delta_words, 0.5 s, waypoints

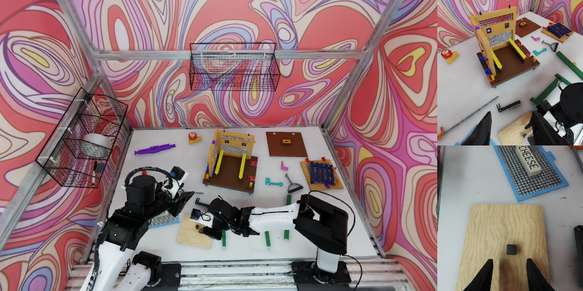R -71 858 280, -69 71 11, 16 0 99, 37. L -114 645 332, 55 51 65, 77 -1 -64, 42. Camera 905, 0 77 63, 100 1 0

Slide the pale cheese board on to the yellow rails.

R left 16 down 14 away 4 cw 1 close 1 L right 1 tipaway 0 open 1
